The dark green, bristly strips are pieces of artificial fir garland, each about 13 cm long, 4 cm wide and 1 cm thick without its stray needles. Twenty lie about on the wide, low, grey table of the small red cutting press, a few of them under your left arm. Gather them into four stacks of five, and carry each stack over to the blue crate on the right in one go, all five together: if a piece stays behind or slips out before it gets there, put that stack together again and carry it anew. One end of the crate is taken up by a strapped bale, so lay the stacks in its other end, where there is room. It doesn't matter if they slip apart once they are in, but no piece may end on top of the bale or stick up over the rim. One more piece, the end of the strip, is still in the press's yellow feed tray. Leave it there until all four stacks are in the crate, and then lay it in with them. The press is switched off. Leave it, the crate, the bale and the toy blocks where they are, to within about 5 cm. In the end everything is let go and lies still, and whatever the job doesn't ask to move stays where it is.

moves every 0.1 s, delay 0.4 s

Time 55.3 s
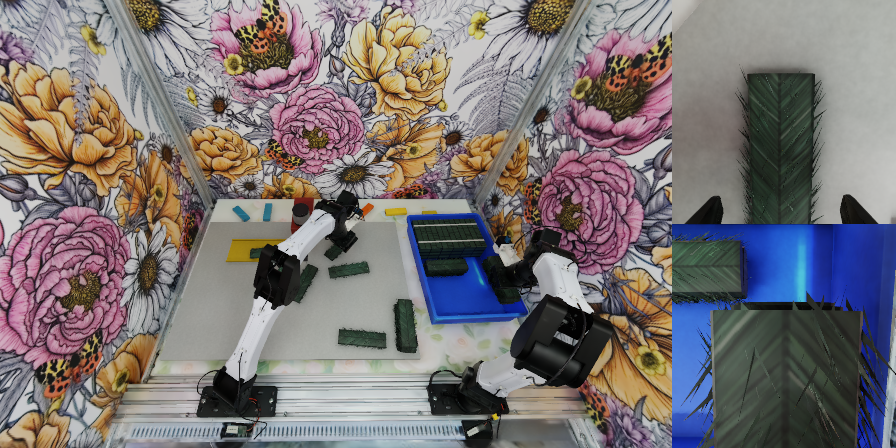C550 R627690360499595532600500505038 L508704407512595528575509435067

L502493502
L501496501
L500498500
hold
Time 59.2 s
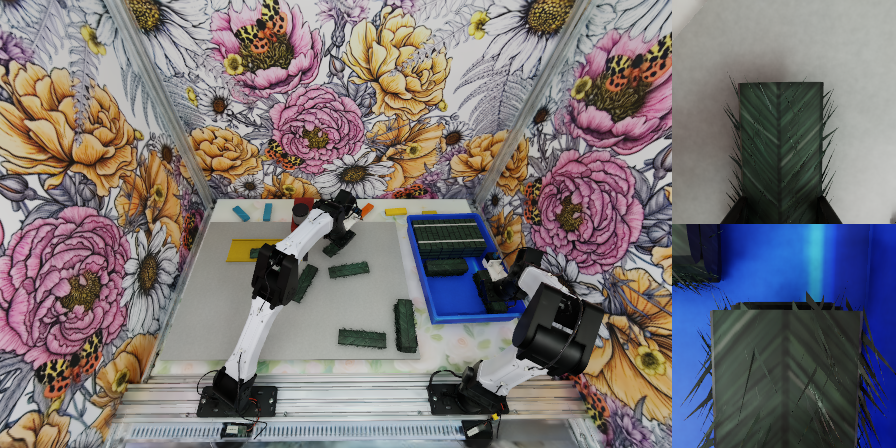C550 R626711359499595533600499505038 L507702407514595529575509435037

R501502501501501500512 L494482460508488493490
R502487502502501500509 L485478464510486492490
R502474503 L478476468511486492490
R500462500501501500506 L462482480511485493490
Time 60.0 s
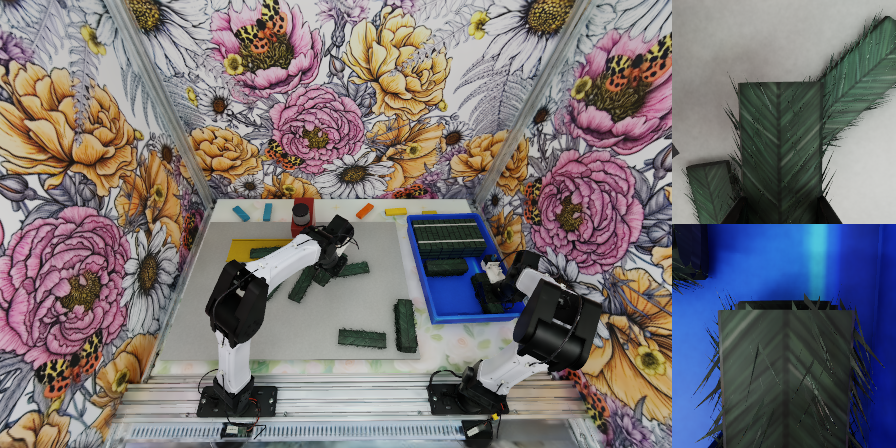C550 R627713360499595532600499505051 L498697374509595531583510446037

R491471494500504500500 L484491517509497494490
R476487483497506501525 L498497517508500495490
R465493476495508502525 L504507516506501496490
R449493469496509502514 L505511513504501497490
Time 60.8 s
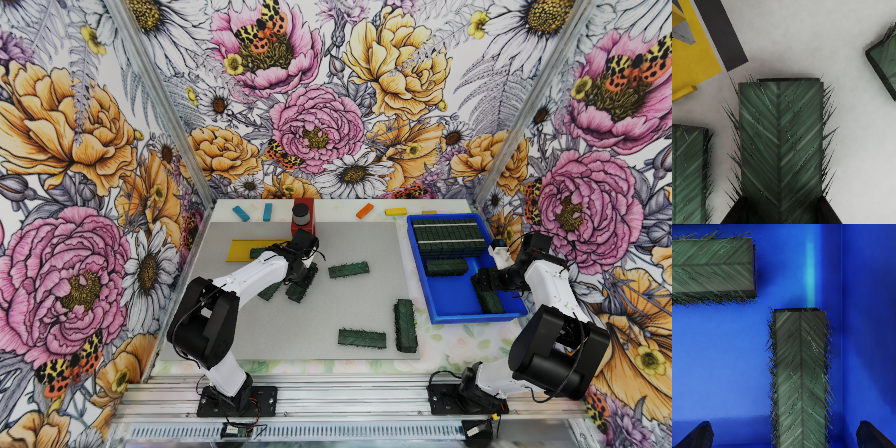C550 R621692358502594535600498501079 L476704369505594533591510460037

R452494473500513500500 L511493517510502488500
R457497476500513500500 L510494516511502486500
R461498477501514500500 L510490517513501485500
R462497482501514500500 L509489517514501486500
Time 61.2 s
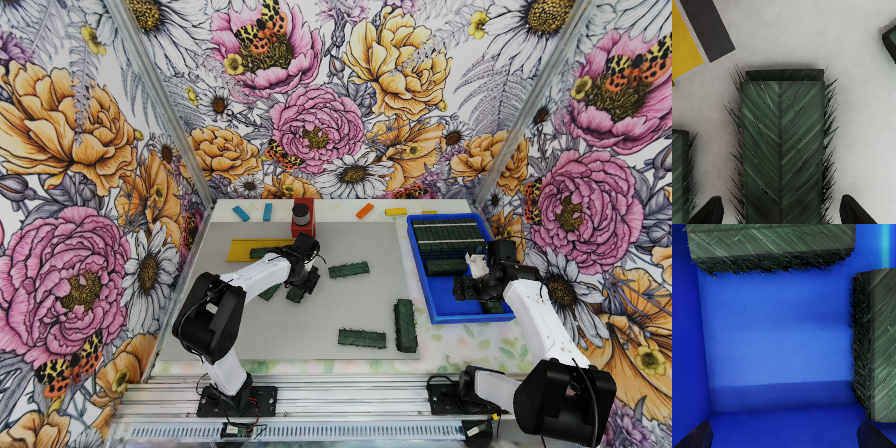C550 R599688349501594534600499499079 L475708369504595531591510459067

R461496485502514500500 L508491515513501487500
R458497488503513501500 L504498509509500492500
R454496490504512501500 L501504503505499497500
R455496493505510502500 L501504502503499499500
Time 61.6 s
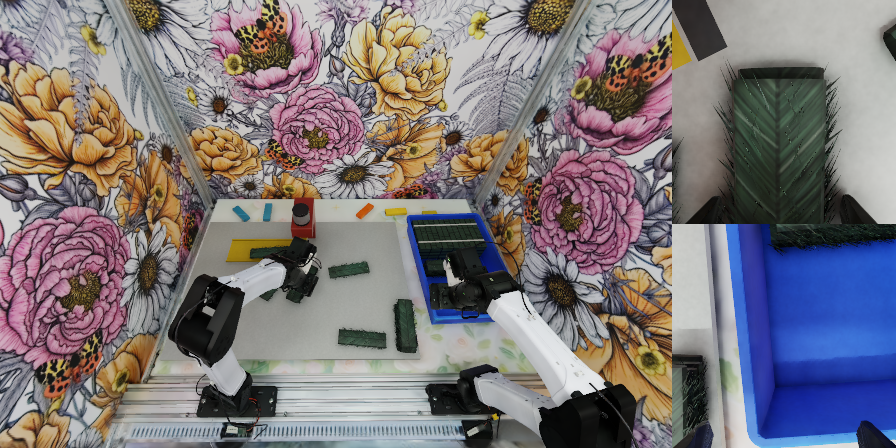C550 R580687342501594534600500496079 L476711369512593534591503460067

R457497494505509503500 L501504502
R473504493503506501500 L500504502
R483509492501503499500 L500504501
R493506496501503499500 L500504501
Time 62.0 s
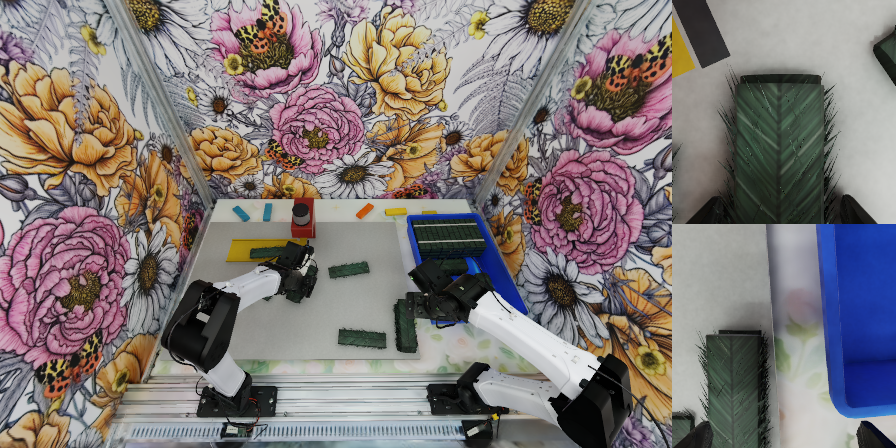C550 R564689336502595533600500495079 L476711369518590540592499460067

R499503499502502498500 L500504501
R502501501502502499500 L500504501
R503500502503502498500 L500504500
R503500502503501498500 L500504500
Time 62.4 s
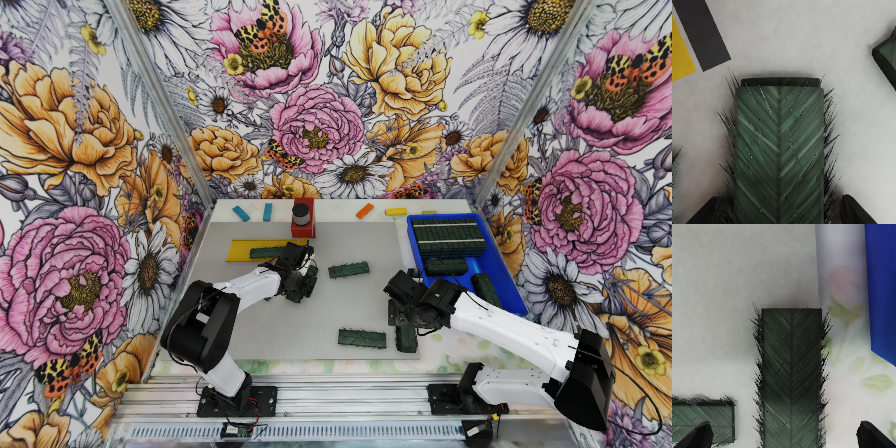C550 R554692332502595531600500493079 L476711370518589541592499460067

R503499502503501498500 L499504500
R503499501 L499504500
R502499501 L499504499
L500504499
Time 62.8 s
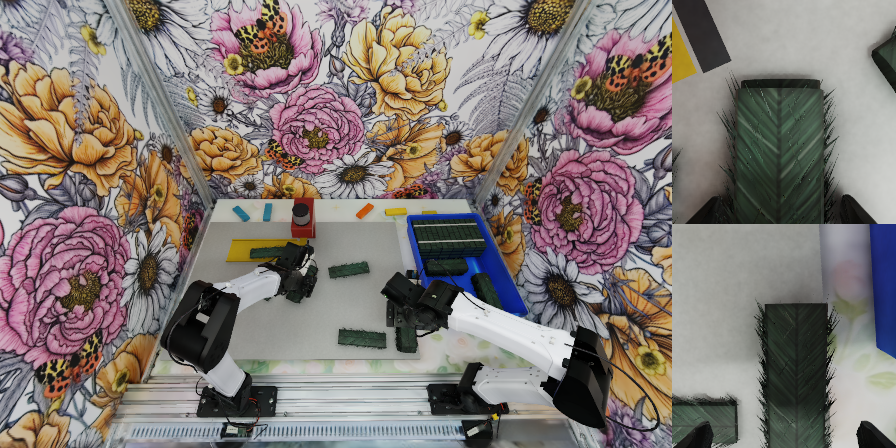C550 R553692331502595531600500492079 L476711370519589541592499460067

L500503499
L499504499
L499504499
L499504499
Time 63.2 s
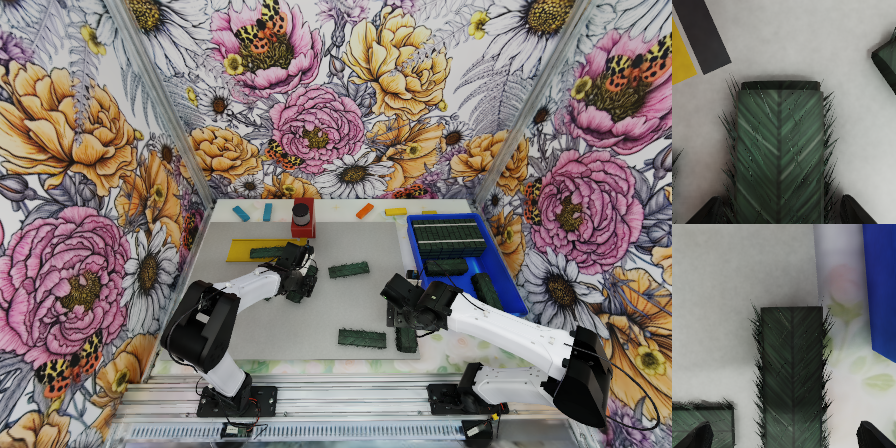C550 R554692332504594533600499491079 L476711370519589542592499460067

L499501499499500500460
L499499499499500500460
L499499498498500500478
L500499497498500500489
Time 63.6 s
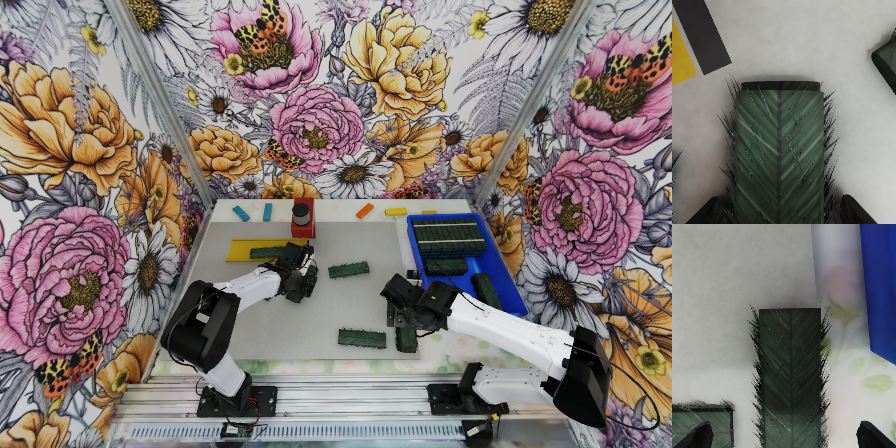C550 R554692332504594533600498491079 L476711370519589542592499460067

L502480500500501500489
L503460503502501499489
L497446503503504498490
L493433506506508497490
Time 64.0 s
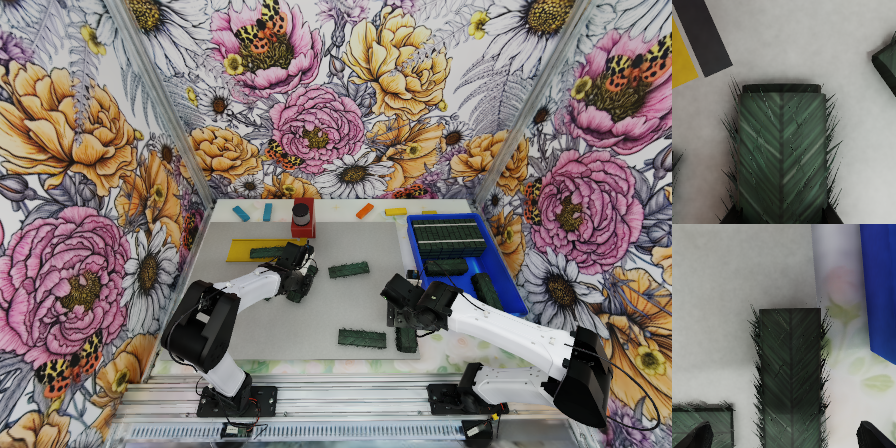C550 R554692332504594533600499491079 L476711370519589542592500460038

L478444510508510496490
L466462510508512497490
L456485506505512499490
L455498503504512499490
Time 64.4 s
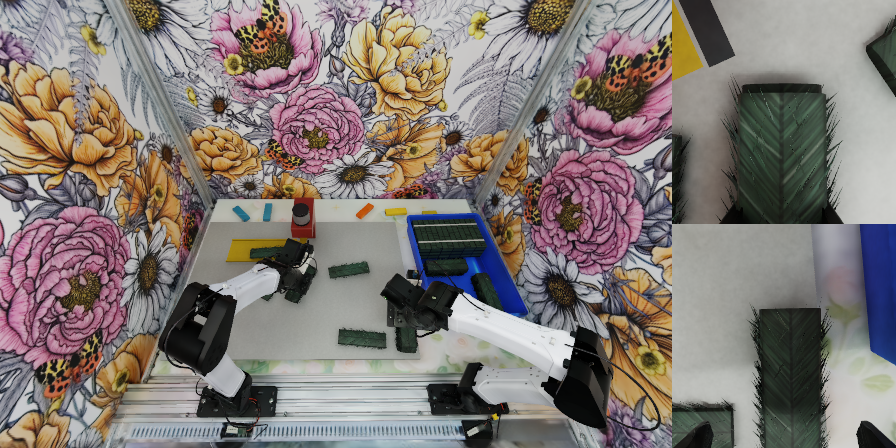C550 R554692332504594534600499491079 L475707369518591538591499459038

L467501505504510499490
L478499510505507499490
L494500515507506498490
L501505517508505498490
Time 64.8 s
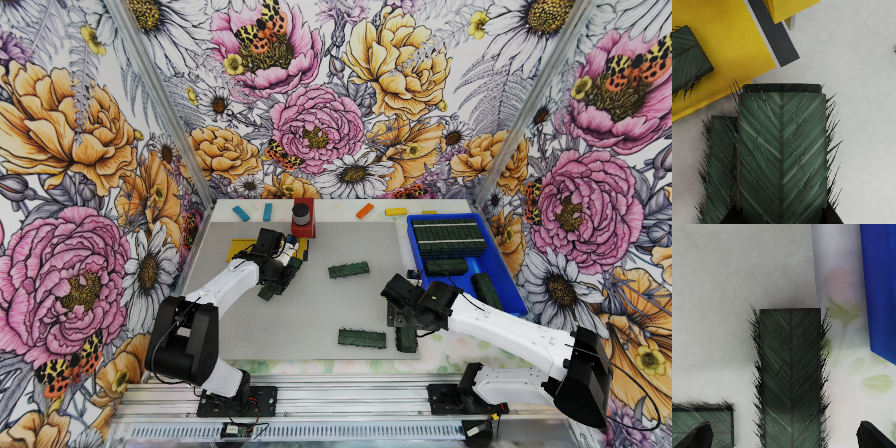C550 R554692332504594534600499491079 L461701371520590539590498456038

L503503516508504498490
L502499515508502498490
L502492515508502498530
L502492513507502499530
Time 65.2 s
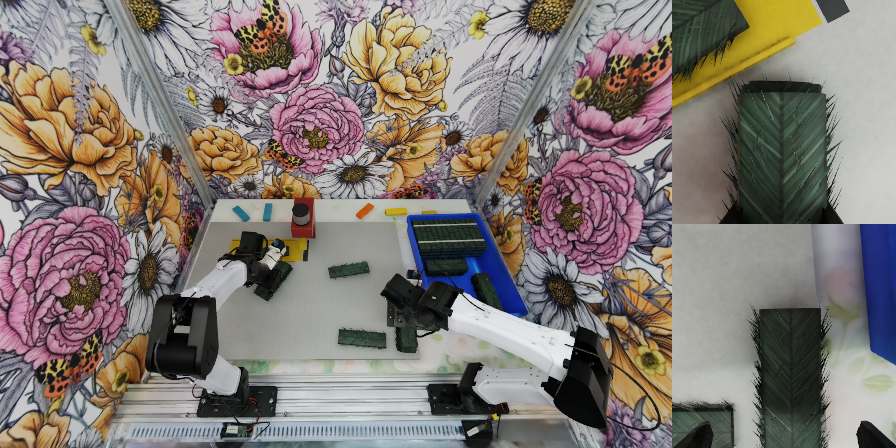C550 R554692332504594534600499491079 L453706370521591535588497454038

L501495513507502499521
L500498513509502499500
L499502508506501500500
L498504504504500500500
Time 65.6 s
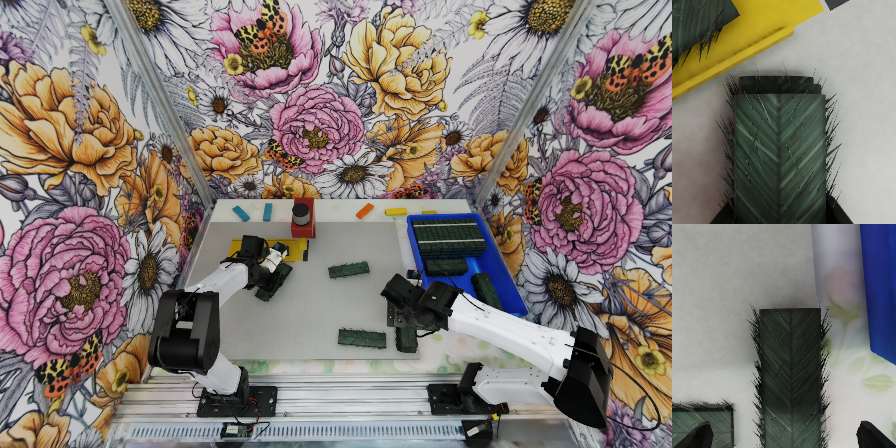C550 R554692332504594534600499491079 L453710370523591535588497453057

L498504501
L498504499
L498503498
L498503497
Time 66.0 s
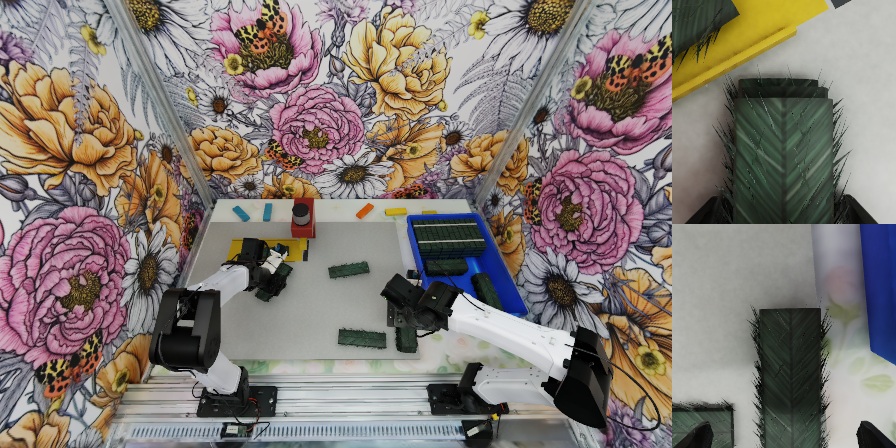C550 R554692332504594534600499491079 L453711371523590538588498452067

L498503496
L498503496
L498503496
L498503496
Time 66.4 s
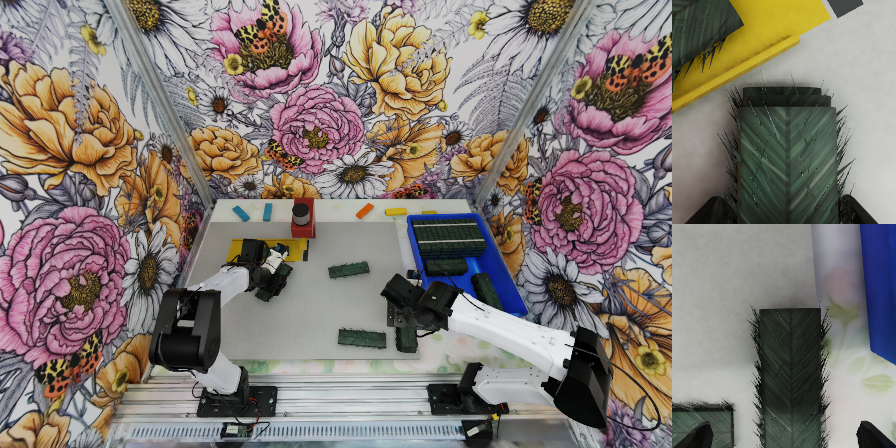C550 R554692332504594533600499491079 L453711372523589540588499452067

R497506503501501503500 L498501496498500501460
R495511506503503505500 L498499496498500501460
R495523506503502505500 L498499496498500500477
R495529507503502504500 L498499496498501500489
R496528506502502503500 L498480499500501500489
R495524506502502502500 L499462502501501500489
R495520506502502502500 L507447499503505500490
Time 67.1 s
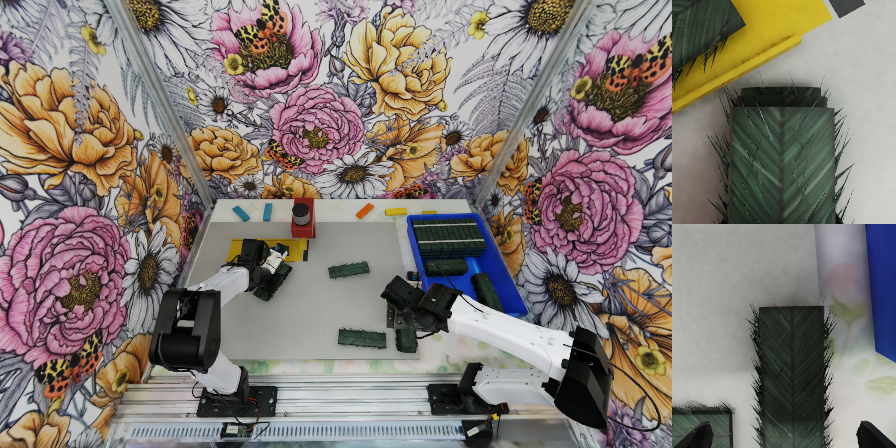C550 R554695332503594534600500491079 L453711372522589541588500452038

R497520505 L515434499506509499490
R498517504 L530439497510515498490
R498515504500502500500 L543452494510520498490
R500513502499501499500 L560471489506527497490
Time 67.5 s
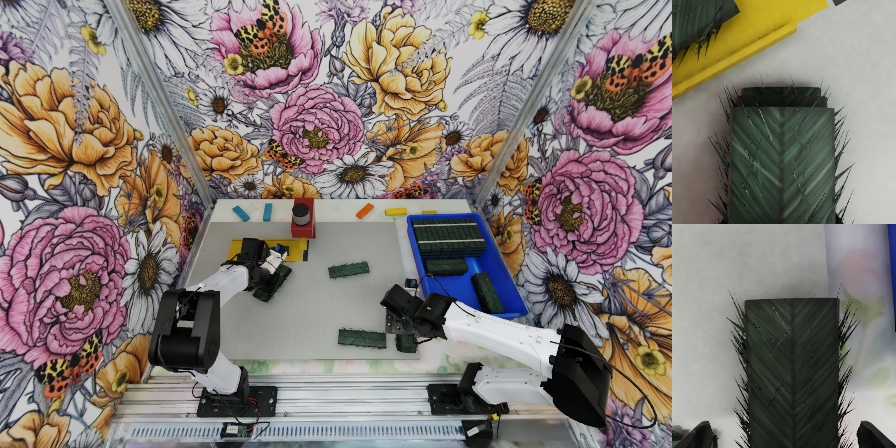C550 R554704331502594534600501491079 L453710370522590536588498452038

R502513500498501497500 L570479490504532497490
R503510499 L579482500504535497490
R502507500 L584487509504536497490
R501504501 L584489520504534497490
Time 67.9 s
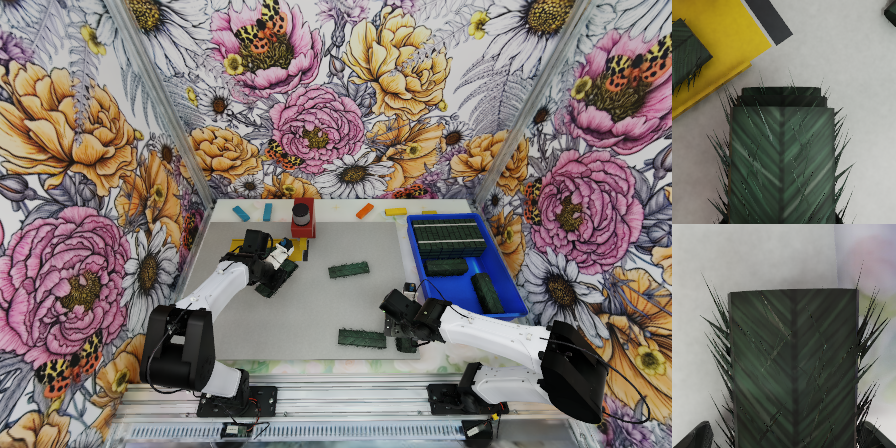C550 R554709331502594534600501491079 L461699367527590535581499441038

R501504501 L582488527504533496490
R502504500 L575486535505529495490
R502504500 L569486538505526494490
R503504499 L557487535505521494490
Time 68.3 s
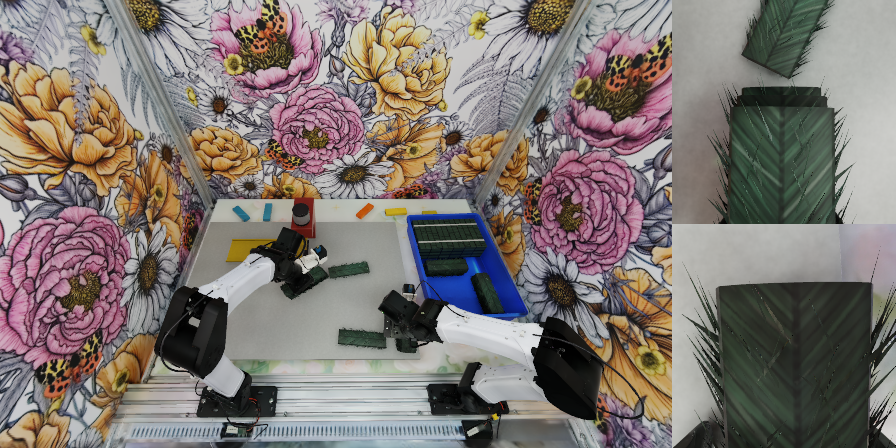C550 R554711331503594534600500491079 L485700364536591520556497417038

R503504499 L548487530504518494490
R503504499 L536485523504513494490
R503504499 L529483519505510494490
R503504499 L520488513505507494490
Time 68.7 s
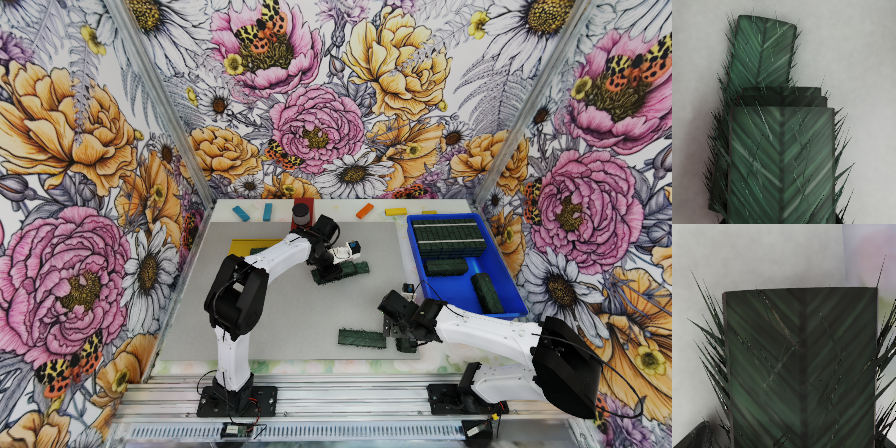C550 R554711332503594534600501491079 L507703375540591510531496405038

R503504499 L516495510506505493490
R503504499 L512499505504504494490
R503504499 L510502502503504495490
R503504499 L509498502503503495530
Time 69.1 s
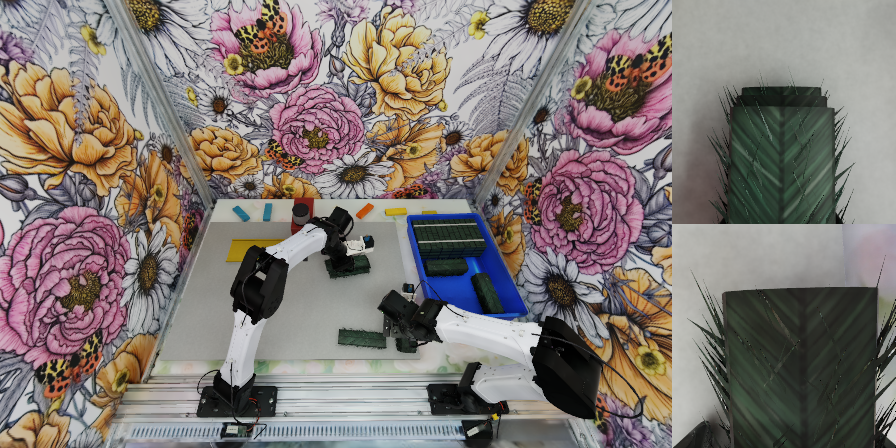C550 R554711332503594534600501491079 L516705382542590507521497402038

R503504499 L509494503503503495530
R503504499 L504482508507503493520
R503504499 L499472513510502491500
R503504499 L499483510508502493500
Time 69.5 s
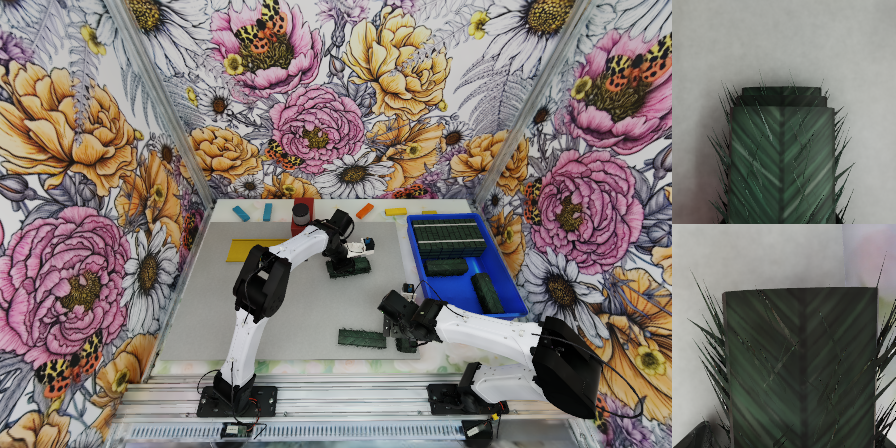C550 R554711332503594534600501491079 L517708382542590506520497402043

R503504499 L501491509505502494500
R503504499 L501498505503501497500
R503504499 L499505500500501499500
R503504499 L498505499
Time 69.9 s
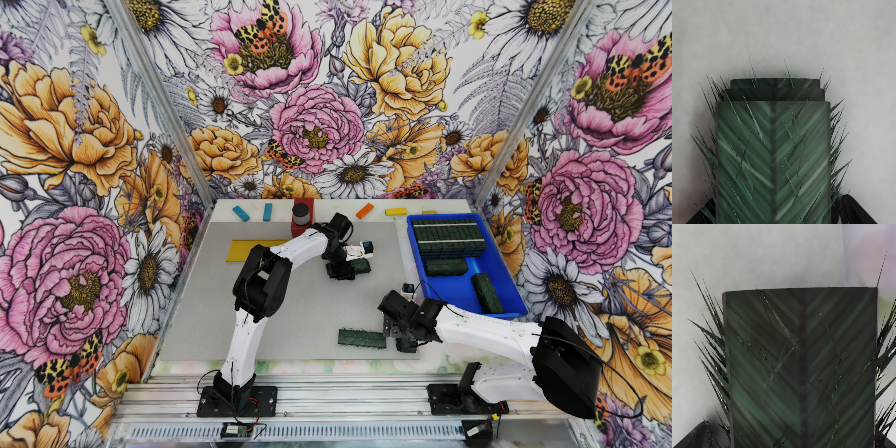C550 R554711332503594534600501491079 L516711381543590506520497402067

R503504499 L497504498
R503504499 L497504497
R503504499 L497504497
R503504499 L497504497
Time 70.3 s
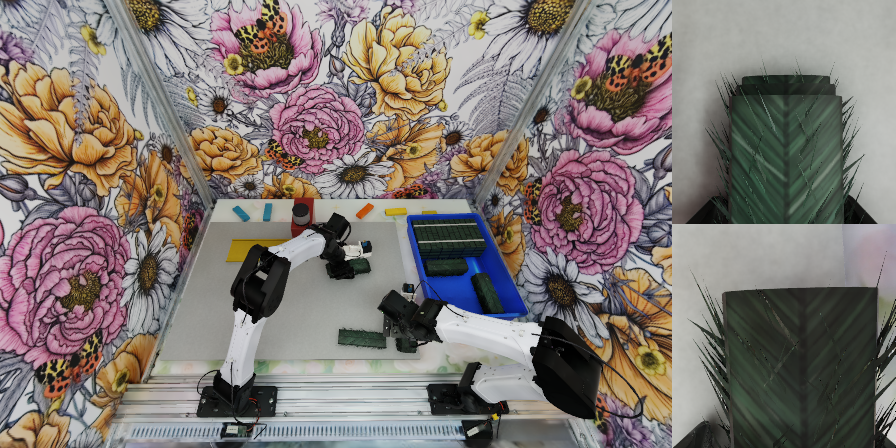C550 R554711332503594534600501491079 L516711382545589508519499402067

R503504499 L497504497
R503504499 L497504497
R503504499 L497504497
R503501499499500499460 L497502497498500501460
R503499499499500499460 L497500497498500501460
R503499498499500499465 L497499496498500501478
R502499499499500499486 L496499498499500501489
R501499502499500499489 L498476500501500500489
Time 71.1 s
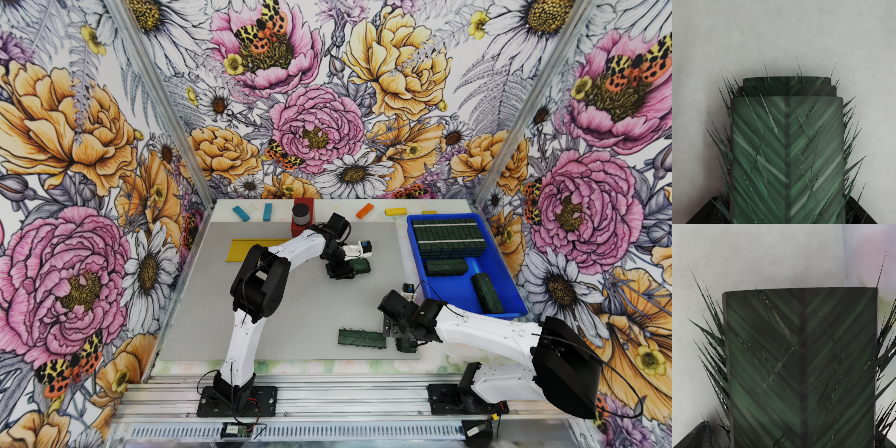C550 R554711332503594534600501490071 L516711383545589508519500402058

R500498504499500499489 L500453502504500499489
R500484504499500500489 L504434496505501498490
R499470503500499501490 L509418492508502495490
R503454503500497501490 L515423483511503492490
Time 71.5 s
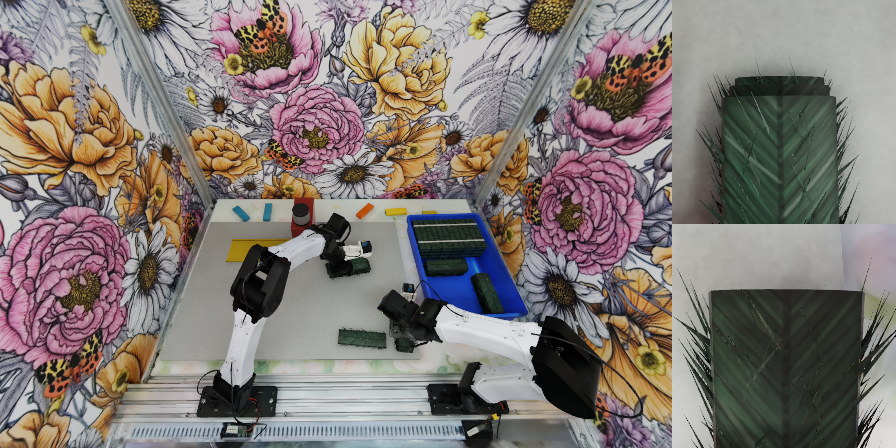C550 R554711332503594534600500490038 L516711382546589508519499402038

R506443503500495502490 L519437473512504491490
R515446506500494502490 L519460453509506493490
R521454508499492500490 L517478441506507496490
R530463511500490499490 L518482438506508495490
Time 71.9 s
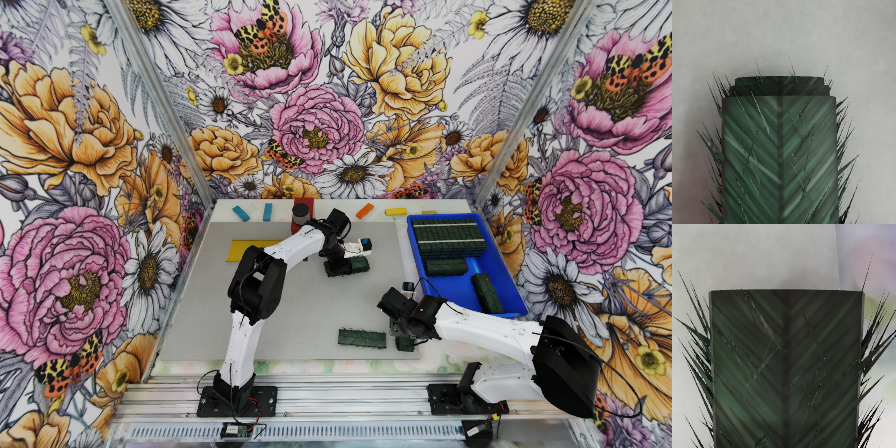C550 R554707332504594533600499491038 L515703379543590506519498402038

R533464515501489499490 L522478440507507493490
R535468523505488501490 L524476443508507491490
R534470530507487502490 L526477444508507490490
R537479533507486501490 L524482450507506490490
